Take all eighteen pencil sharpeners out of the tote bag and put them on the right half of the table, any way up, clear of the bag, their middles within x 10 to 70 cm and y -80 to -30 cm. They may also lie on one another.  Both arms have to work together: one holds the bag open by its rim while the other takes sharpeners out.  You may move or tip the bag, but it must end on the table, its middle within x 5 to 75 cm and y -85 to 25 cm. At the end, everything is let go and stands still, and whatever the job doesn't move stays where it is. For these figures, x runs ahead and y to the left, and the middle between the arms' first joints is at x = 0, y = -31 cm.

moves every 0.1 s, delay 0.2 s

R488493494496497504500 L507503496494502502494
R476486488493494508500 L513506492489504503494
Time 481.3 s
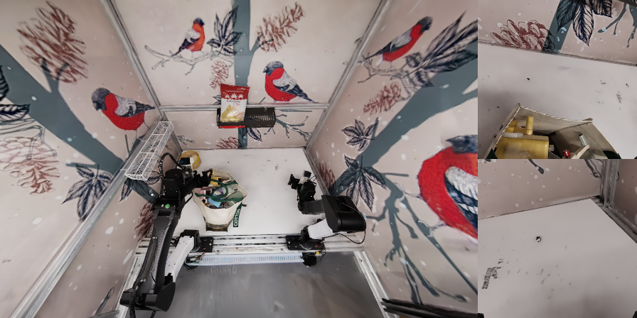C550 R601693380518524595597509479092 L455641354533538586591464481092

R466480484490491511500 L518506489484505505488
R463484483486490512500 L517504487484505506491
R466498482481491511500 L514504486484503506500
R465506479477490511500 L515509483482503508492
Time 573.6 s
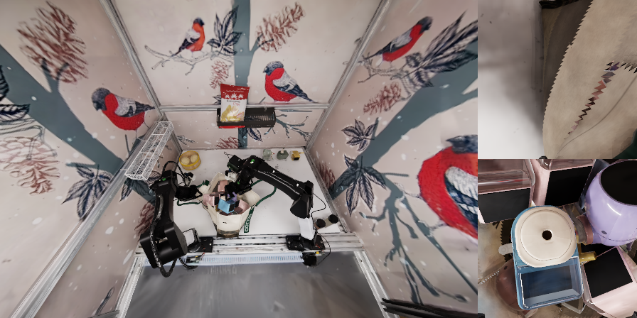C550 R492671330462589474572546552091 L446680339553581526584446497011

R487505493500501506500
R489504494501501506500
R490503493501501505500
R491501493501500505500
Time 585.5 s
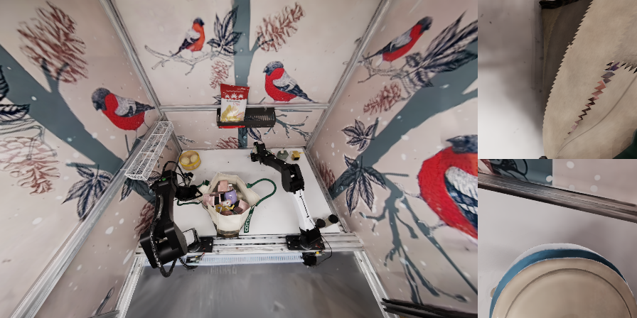C550 R533711443480567572596500528061 L446680339553581526584446497011

R500494500500500500518
R500493500
R501481492
R503468485
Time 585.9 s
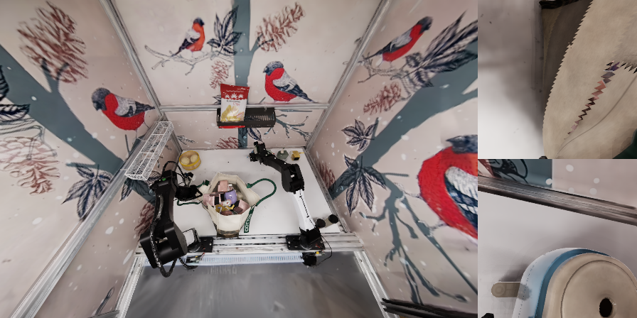C550 R533711443479566572596500528080 L446680339553581526584446497011

R500452470498497498500
R496440457498494496500
R486441445497489494500
R477451437495486492500
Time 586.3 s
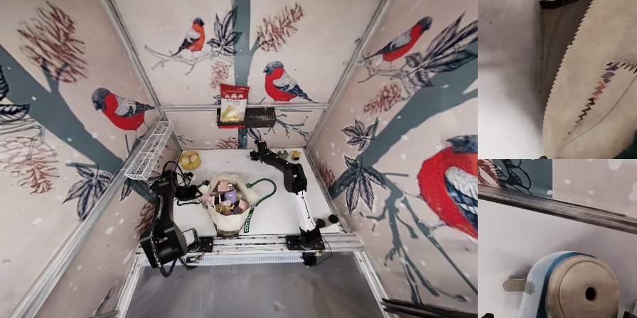C550 R534701440479564574596500528080 L446680339553581526584446497011

R473465433493483490500
R475474431492482488500
R478478431492482487500
R480476431492481487500
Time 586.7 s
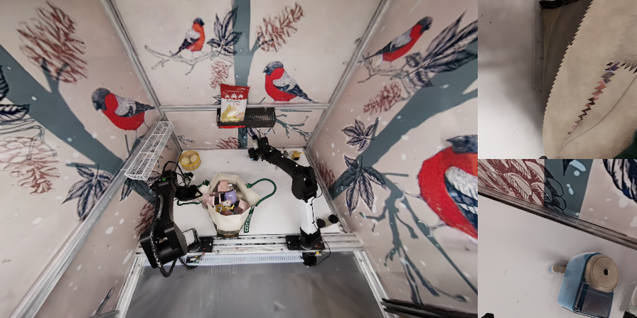C550 R526678425471562573591495540080 L446680339553581526584446497011

R479472431493480488500
R480471430493480488500
R480470430493479488500
R479467430494478488500
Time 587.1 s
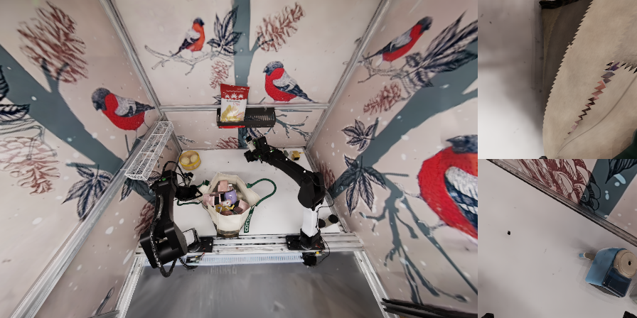C550 R517666408464565567582487556080 L446680339553581526584446497011

R483472437495480489500
R487479442495482490500
R491488447495484490500
R491493448495484490500
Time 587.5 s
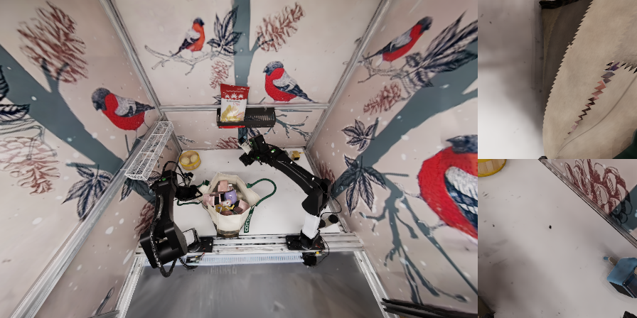C550 R508652390455567559567481572080 L446680339553581526584446497011

R490494447495483490500
R489493447496483491500
R489494447497482492500
R490497446498482492500
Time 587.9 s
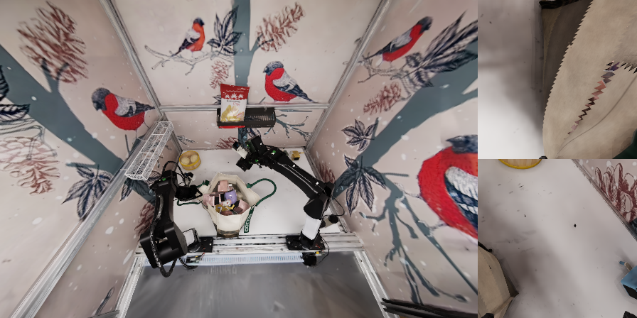C550 R502648377451570552554478581080 L446680339553581526584446497011

R490499446498482493500
R489503446498482493500
R490509447497481492500
R490514448497481491500
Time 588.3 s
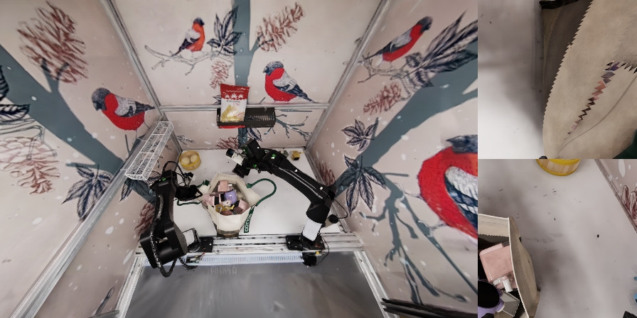C550 R495644364445570545538474589080 L446680339553581526584446497011

R491520449497481490500
R491523448498481490500
R491524449498481491500
R492525452499482492508
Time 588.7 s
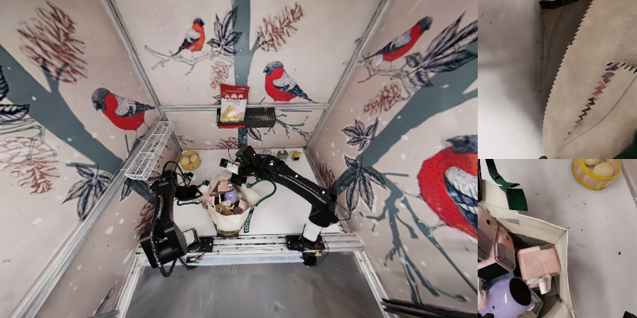C550 R489645350440572535520471594080 L446680339553581526584446497011

R493524458500483493507
R494522465500485495500
R495518471500487496500
R498513478499491497500
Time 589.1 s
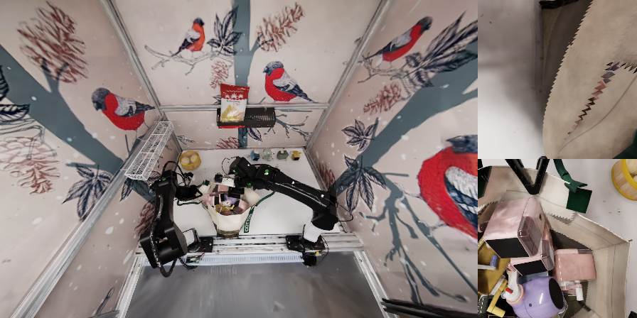C550 R485652337439575525502470595087 L446680339553581526584446497011

R500512481499492497505
R501512482499493497505
R502514482499493497500
R503513483498494497500
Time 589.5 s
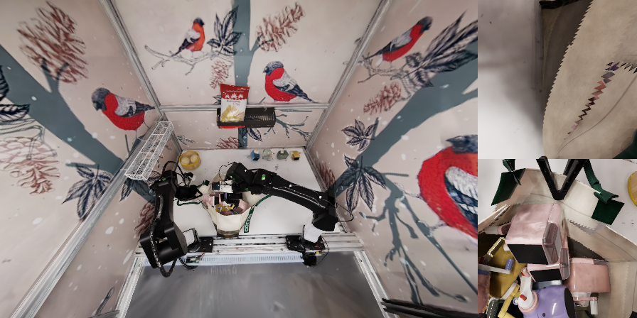C550 R482655332438576521494468595089 L446680339553581526584446497011

R503512484498494497500
R503510485498495497500
R503511484499495497500
R504511485498495497500
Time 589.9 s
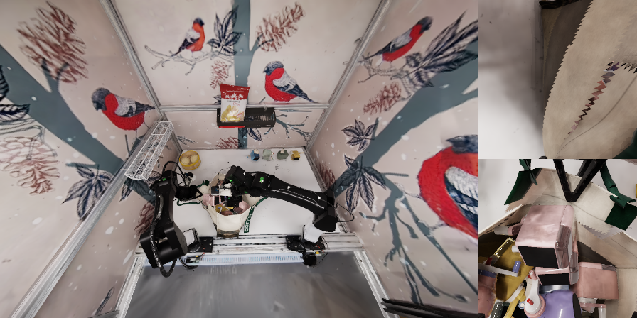C550 R481658330438576519490468594091 L446680339553581526584446497011

R506509487498496496500
R507506490498497497500
R507506491498497497500
R507506491498498497500
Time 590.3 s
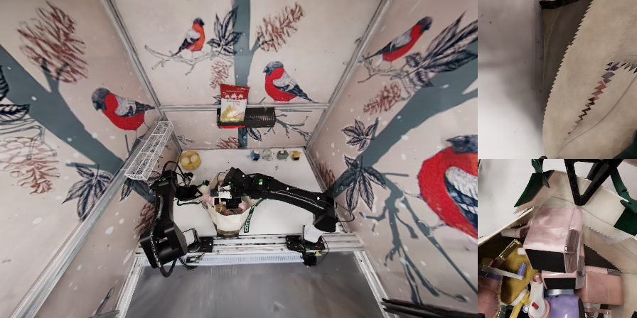C550 R480659328437576518487467594091 L446680339553581526584446497011

R507506491498498496500
R507506492498498496500
R506505493498498497500
R505504496498499497500
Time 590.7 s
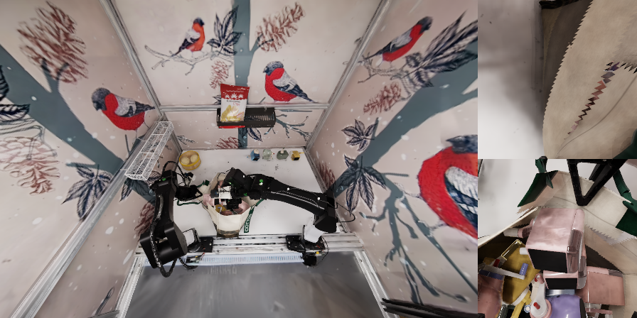C550 R480659327437576517486467593091 L446680339553581526584446497011

R504503498
R502502499
hold
hold
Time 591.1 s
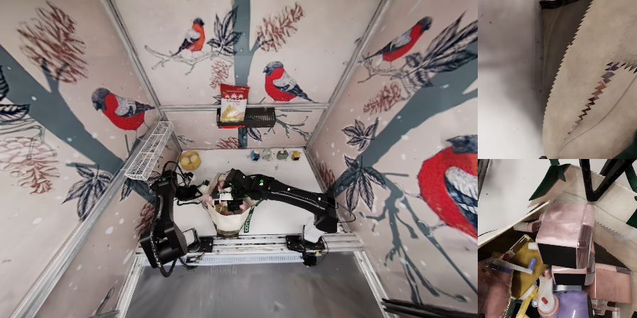C550 R482660326439578515484469594091 L446680339553581526584446497011

hold
R498499501
R498499501
R498499501
R498499501
R498499501
R498499501
R499499501
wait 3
R491511505
R482523510501499500500
R474534512
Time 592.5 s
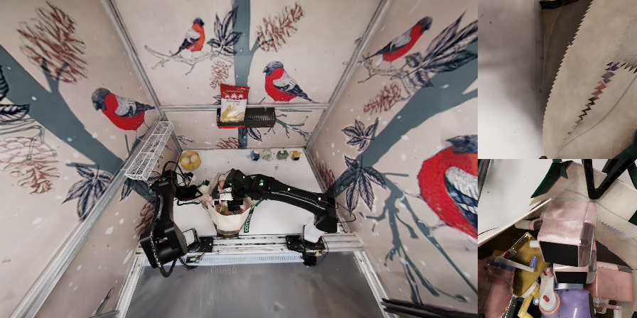C550 R482660326439578515484469594091 L446680339553581526584446497011

R471544513
R472544513
R481532510
R483529508
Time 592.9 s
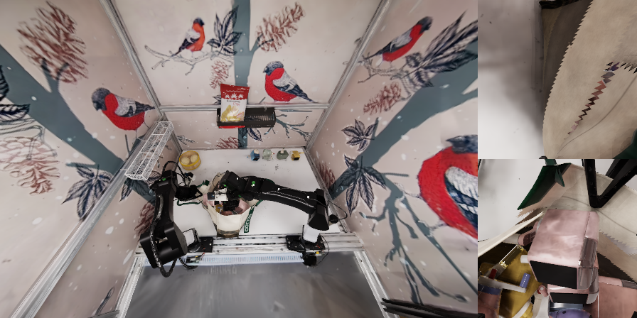C550 R475668328439578515483469594091 L446680339553581526584446497011

R485527507
R484529506
R486530505
R489526504
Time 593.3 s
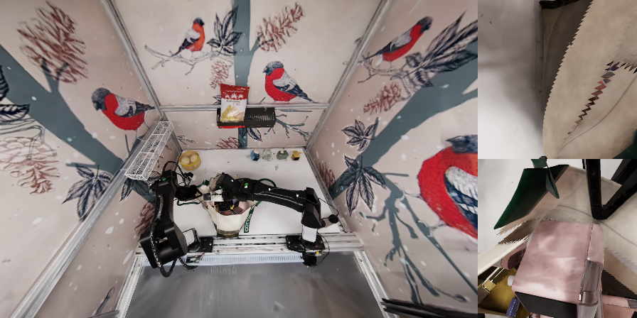C550 R469674330438577516484468593091 L446680339553581526584446497011

R490520503
R491516503
R493515502
R493514501
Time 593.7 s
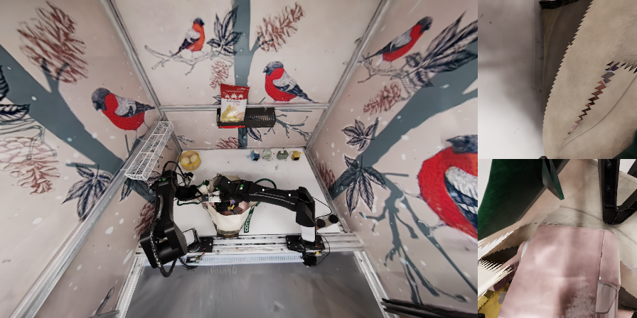C550 R466680332439578515483469594091 L446680339553581526584446497011

R493514502
R492514502
R493513501
R494510501
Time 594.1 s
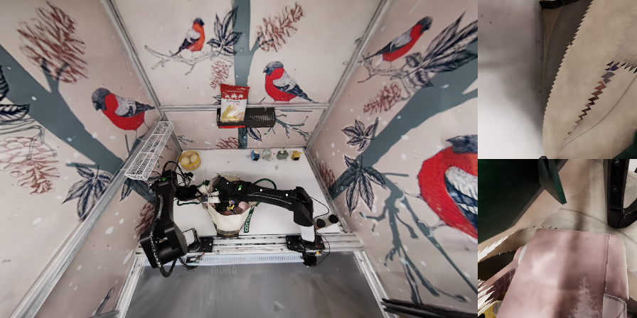C550 R465683332439578515483469594091 L446680339553581526584446497011

R495507500
R496506500
R497506500
R497507501500500500460
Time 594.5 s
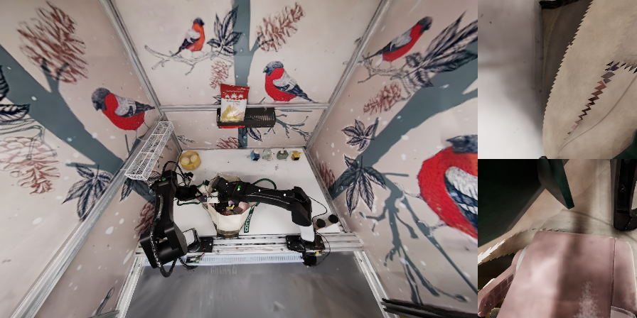C550 R464684332439578515483469594091 L446680339553581526584446497011

R497507501500500500460
R499508498499499499460
R499508497499499499460
R499508497499499499460
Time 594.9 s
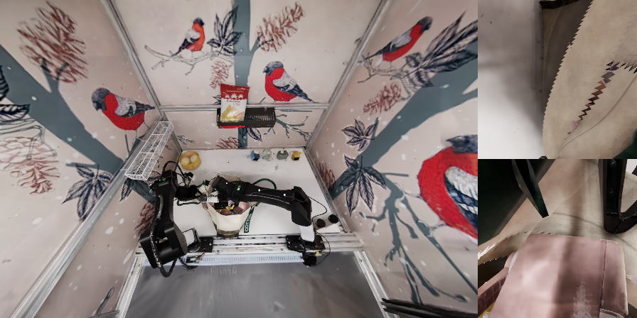C550 R463683333438577516484468593072 L446680339553581526584446497011

R499508497499499499460
R499507497
R499507497
R500507497
R500507497
R500507497
R500507497
R500507497
R500507497
R505493496
R510479495
R517459496
R525440496
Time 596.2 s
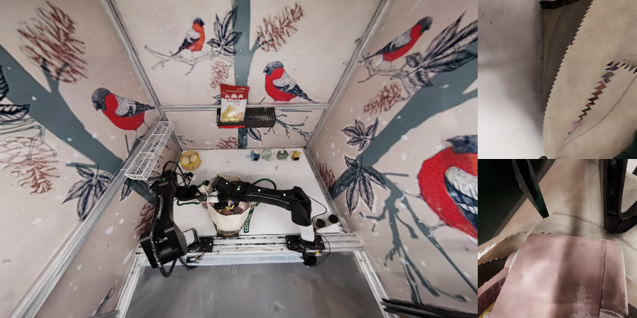C550 R463683333438577516484468593072 L446680339553581526584446497011

R531420502500501501490
R527428504501502503490
R531419509501504505490
R538417514500507505490
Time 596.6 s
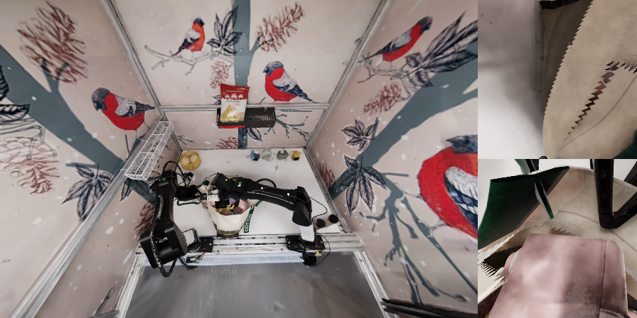C550 R466675331442580513481471594072 L446680339553581526584446497011

R533432514500507504490
R537429515500508505490
R548439517498511504490
R559439524498515505490
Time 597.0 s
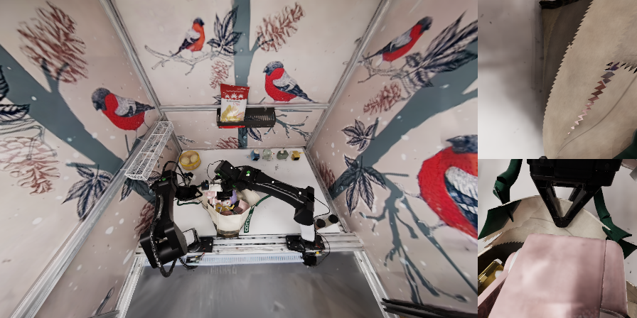C550 R471657335439578515486470594072 L446680339553581526584446497011

R550453519498513504490
R551460518499514505490
R548464516500513506490
R551467516501514507490
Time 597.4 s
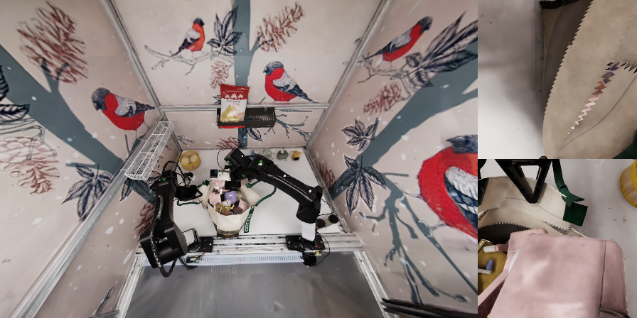C550 R482647343441578519497474596072 L446680339553581526584446497011

R553469519501515507490
R554471523502517507490
R550472524502517508490
R549473523503517508490
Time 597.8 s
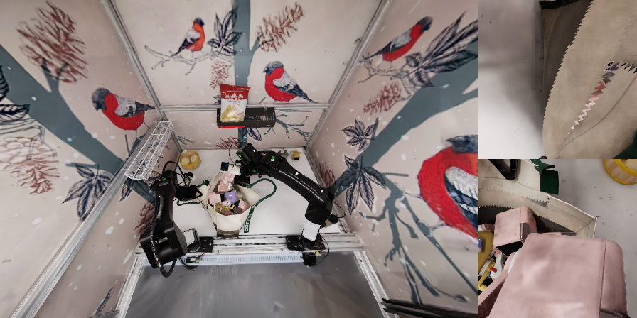C550 R494645348443578524508476597072 L446680339553581526584446497011

R548473523503517509490
R548473523504517509490
R548475522504517509490
R547476522505517509490
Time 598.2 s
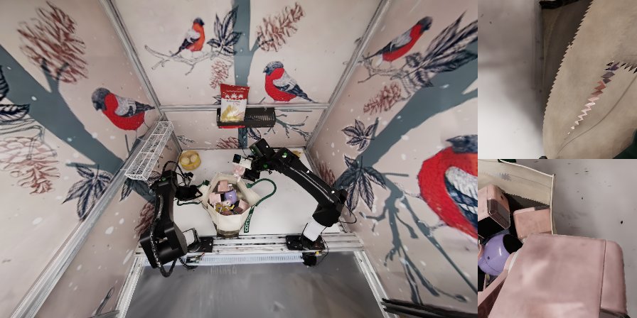C550 R508644356446578531524479595072 L446680339553581526584446497011

R546478521505517509490
R546482521505517508490
R545485521506517508490
R544487520506517508490
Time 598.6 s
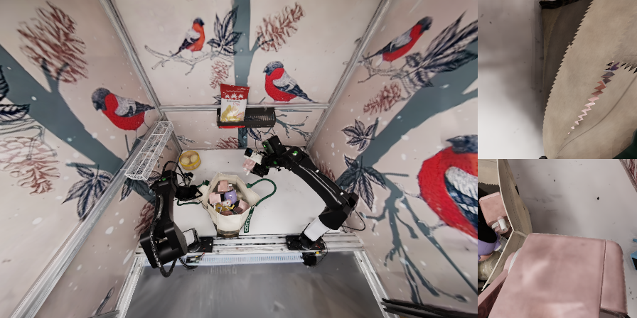C550 R521644364450577539540481590072 L446680339553581526584446497011

R543490520507517508490
R541491520508517509490
R540492520508516508490
R539493521509516508490
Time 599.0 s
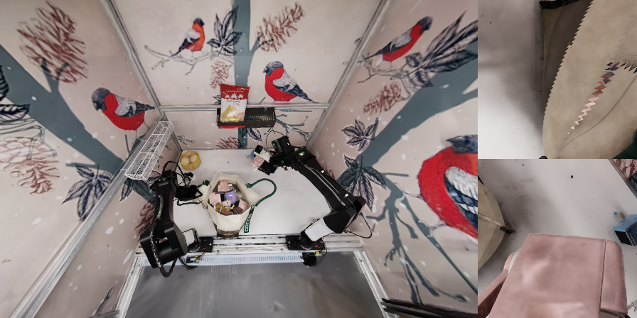C550 R534649371456577545555483582072 L446680339553581526584446497011

R539493522509516508490
R538494521509515508490
R538493521510515507490
R538492521511515507490
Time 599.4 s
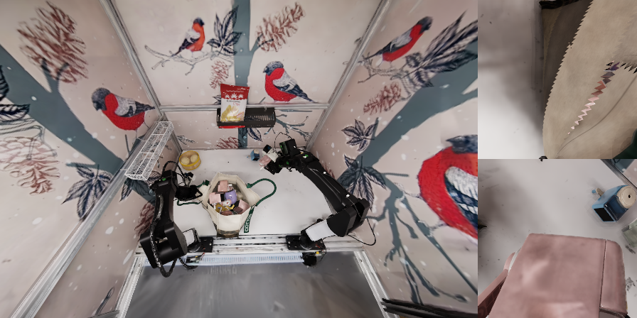C550 R545657377461577551567486573072 L446680339553581526584446497011

R538492521511515507490
R538492522511515507490
R538492522511515506490
R537492522511514506490
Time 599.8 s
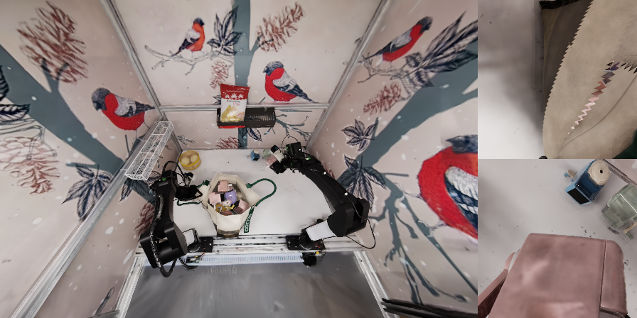C550 R556664383466576556577488562072 L446680339553581526584446497011

R538494523511514505490
R539497524510514505490
R538500525510513504490
R538504525509513504490
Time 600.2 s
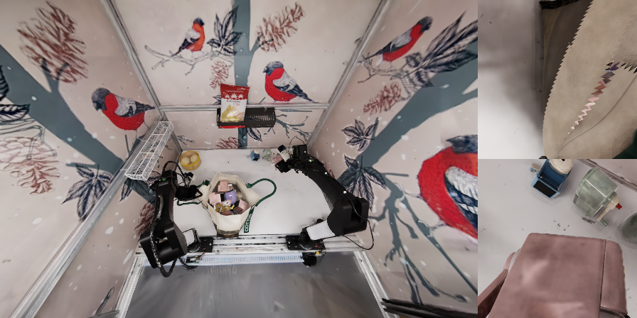C550 R567669389472573562586490551072 L446680339553581526584446497011

R538504525509513504490
R538502525509513504490
R539501526509513504490
R540501526509512503490
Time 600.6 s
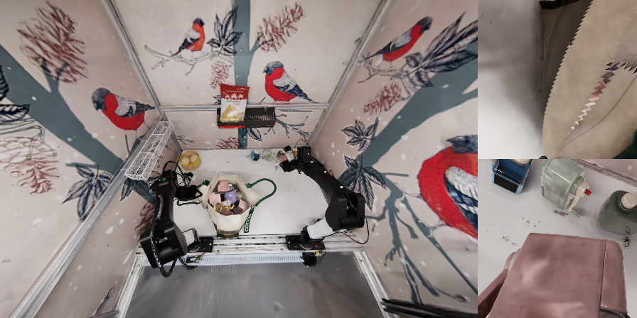C550 R578677395478572566591492540072 L446680339553581526584446497011

R540502525509512503490
R540502524509512503490
R540502524509512503490
R540501524509511503490
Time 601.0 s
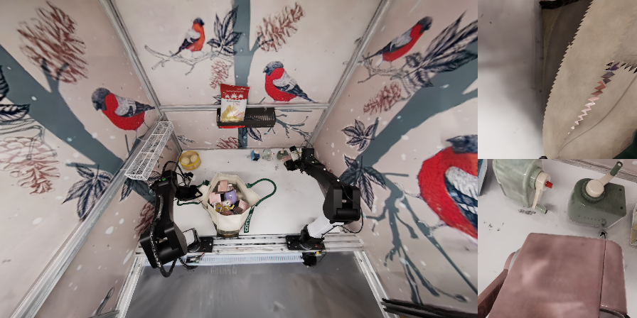C550 R589684402483570569595494529072 L446680339553581526584446497011

R540501525510511502490
R541500525510511502490
R541498527510511502490
R542496528511510501490
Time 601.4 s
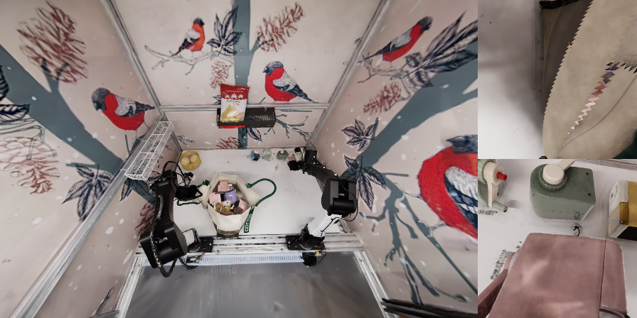C550 R600693407488570571598497519072 L446680339553581526584446497011

R543493530511510501490
R543490531512510500490
R538493528512509500490
R532496524512507499490
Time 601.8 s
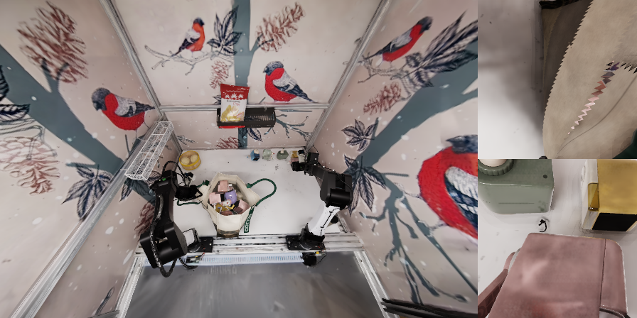C550 R610703413492570571599501511072 L446680339553581526584446497011

R525497520511506499490
R522494518511505499490
R520486516511504499490
R518488512509504498490
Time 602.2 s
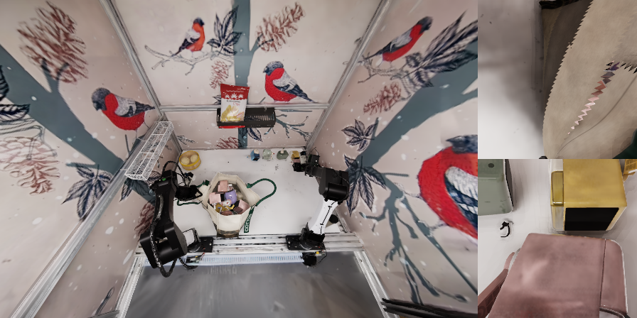C550 R616711417495568573600502506072 L446680339553581526584446497011

R516491509507504498490
R514494507505504498490
R513496504504504498490
R513499502503504499490
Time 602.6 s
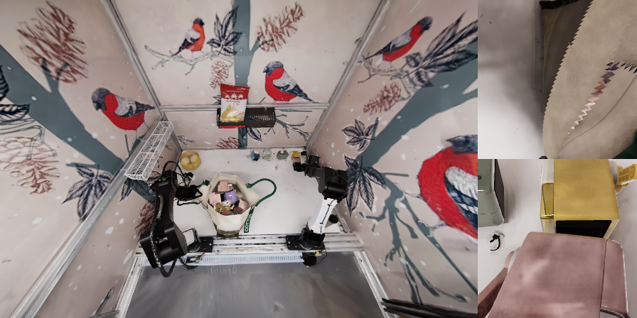C550 R617712420495564576600502505071 L446680339553581526584446497011

R513501500502504499490
R512503499501504499490
R512504497500504499490
R512504496499504499490
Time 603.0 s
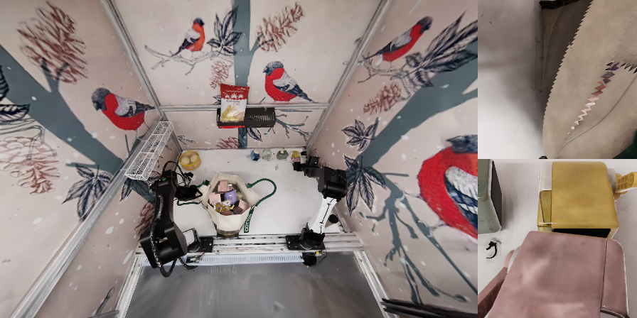C550 R618713422495561579600501506071 L446680339553581526584446497011

R512503495499504499490
R512503494498504499490
R512503494498504499490
R512503493498504499490
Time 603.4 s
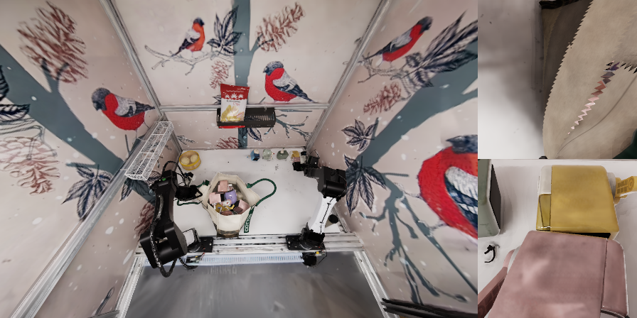C550 R618713422495560580600501506071 L446680339553581526584446497011

R512503493498504499490
R511503494498504499490
R509503494498504500490
R507502495498503500490
R504501496498502499490
R503501497
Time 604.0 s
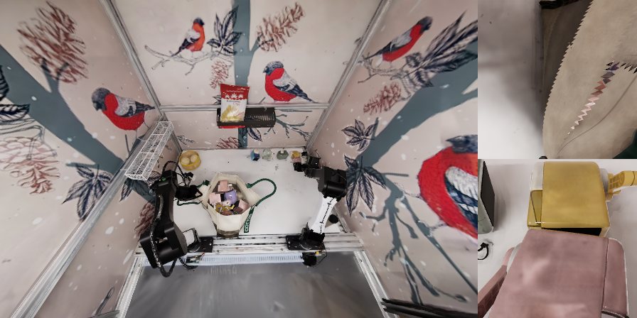C550 R619713422496560580600501505070 L446680339553581526584446497011

R502501497
R502501497
R502501497
R502501497
R501500498
hold
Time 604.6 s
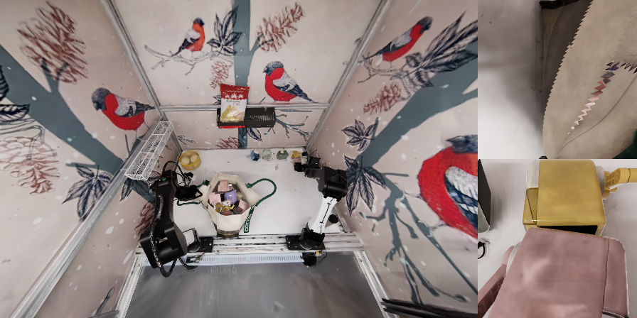C550 R620714421497560580600501504070 L446680339553581526584446497011

hold
hold
hold
hold
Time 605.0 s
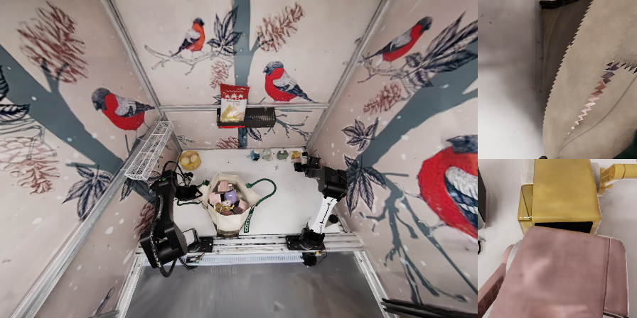C550 R621714421498561579600500502069 L446680339553581526584446497011

R498497501500499500520
R498495502501499500520
R498493502501499500518
R497485508505498500500
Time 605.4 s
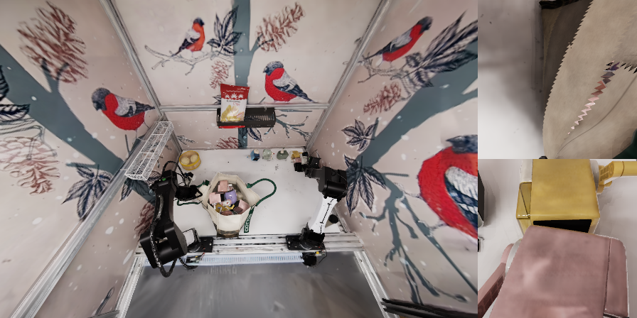C550 R621715420499563577600500501079 L446680339553581526584446497011

R494468504507496500500
R493453499508496500500
R483434490509493499500
R472422485509489498500
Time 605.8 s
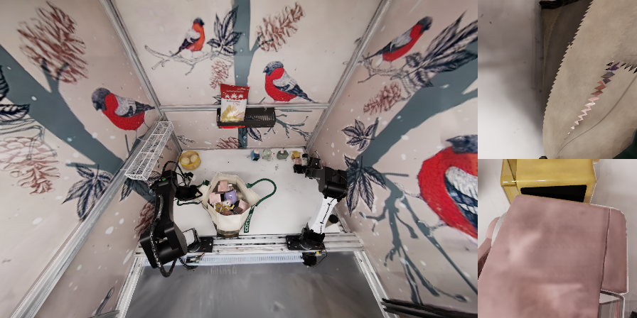C550 R622717416500568573600500499088 L446680339553581526584446497011

R456426482508484497500
R444436480505480497500
R433447479503476497500
R429452477501474498500
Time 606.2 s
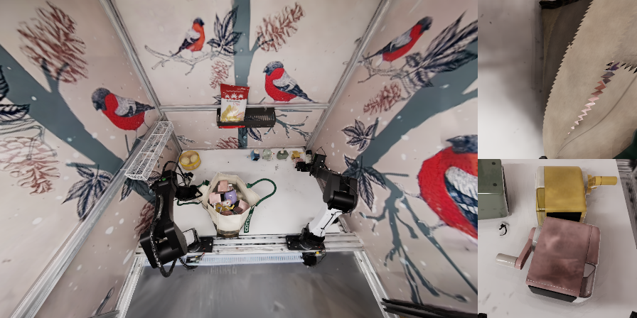C550 R618697408500566575600497503088 L446680339553581526584446497011

R431452475501474498500
R432450474501474498500
R432447474502473498500
R432442476504472498500
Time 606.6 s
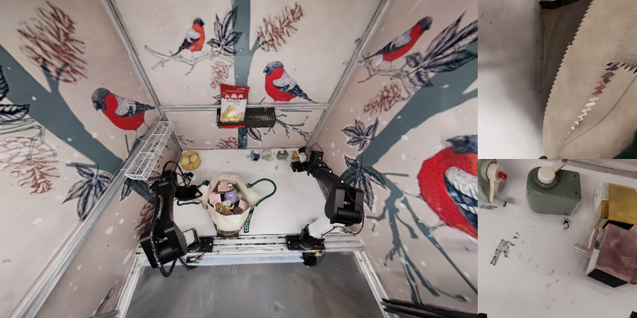C550 R599684399488569571597492523088 L446680339553581526584446497011

R433439476505471498500
R433439475505471499500
R432441473504470499500
R432442471504469500500
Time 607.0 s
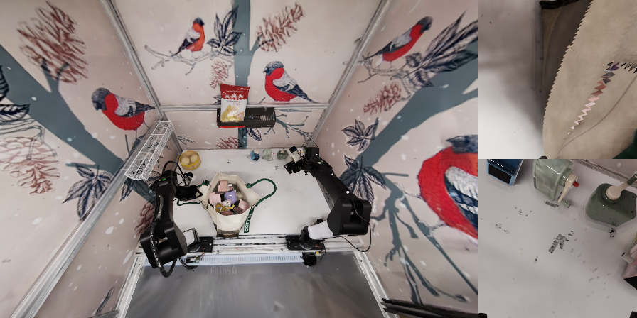C550 R582671389476572565588489546088 L446680339553581526584446497011

R438450473504471501500
R445458475504474501500
R451464477503476502500
R450468478504476502500
